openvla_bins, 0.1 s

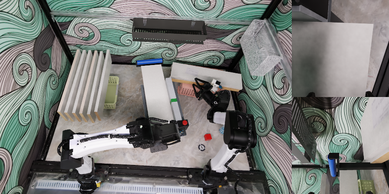R 280 -81 995, -53 -73 43, -3 52 85, 51. L 64 176 761, 28 20 94, 21 94 -26, 50. Camera 1000, 2 -51 -86

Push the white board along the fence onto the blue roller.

121 125 124 129 120 116 142 127 121 132 128 128 128 135
